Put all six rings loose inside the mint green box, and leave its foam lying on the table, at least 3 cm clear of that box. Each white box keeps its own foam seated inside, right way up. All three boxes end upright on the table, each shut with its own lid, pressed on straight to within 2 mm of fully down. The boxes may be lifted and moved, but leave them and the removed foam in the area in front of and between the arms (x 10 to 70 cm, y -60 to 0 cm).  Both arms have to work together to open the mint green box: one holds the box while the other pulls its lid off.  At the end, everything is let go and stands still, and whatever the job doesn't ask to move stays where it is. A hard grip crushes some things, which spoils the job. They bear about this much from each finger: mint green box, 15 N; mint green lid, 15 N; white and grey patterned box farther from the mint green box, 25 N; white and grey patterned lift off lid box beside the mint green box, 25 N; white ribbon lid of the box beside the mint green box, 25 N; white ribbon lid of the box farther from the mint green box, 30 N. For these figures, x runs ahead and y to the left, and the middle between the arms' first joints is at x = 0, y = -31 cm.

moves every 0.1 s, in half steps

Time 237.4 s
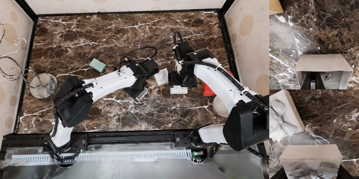C573 R551683311500600499600500501076 L501699307499600498569502572008

L500498500500500500495
L500498500500500500495
L500500500500500500495
L500500500500500500507
L500488500
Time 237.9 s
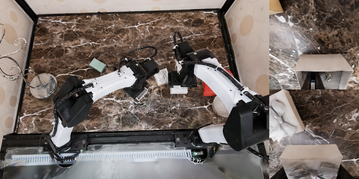C573 R551683311500600499600500501076 L501699307499600498569502572007

L500476500
L500460498
L500444500
L502440500
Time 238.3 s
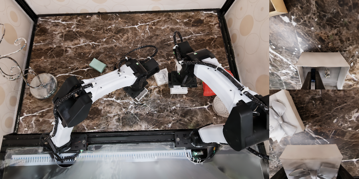C573 R551683311500600499600500501076 L501697307498600498569503572007

L502438500
L500450500
L500458498
L500464500
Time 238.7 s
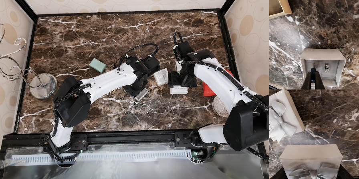C573 R551683311500600499600500501076 L500693307497600497569504572007

L502466502503500495500
L504466501505500495500
L505466503505500495500
L505468503505500493500
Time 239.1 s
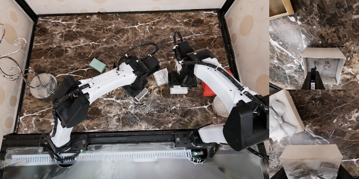C573 R551683311500600499600500501076 L500691307498600497569504572007

L505476503503500495500
L502490502
hold
L500508498
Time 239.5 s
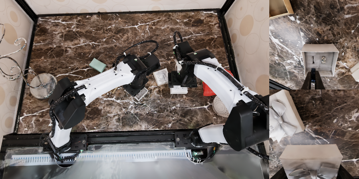C573 R551683311500600499600500501076 L501688307500600499569501572007

L498508498
L490498500500520500500
L480490504500538500500
L453480510500576502500
L428472516500606502500
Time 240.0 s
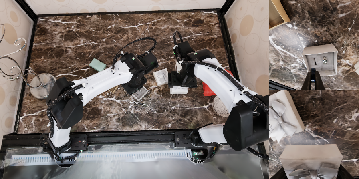C573 R551683311500600499600500501076 L498687308500600499583501556008

L402476521500626502500
L391486526500638502500
L399504524500638502500
L415516523500638500500
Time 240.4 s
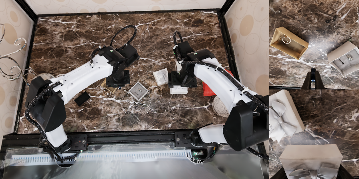C573 R551683311500600499600500501076 L480684312499600497600501500008

L443524519502624498500
L461526519503610495500
L479522517505586495500
L489518515507566494500
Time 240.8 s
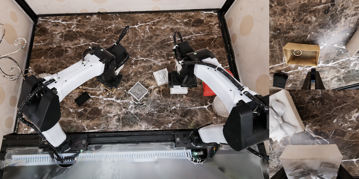C573 R551683311500600499600500501076 L472688313497600495588500453008

L497512513507542494500
L503506512507524494500
L504502511507512494500
L504502509505506497500
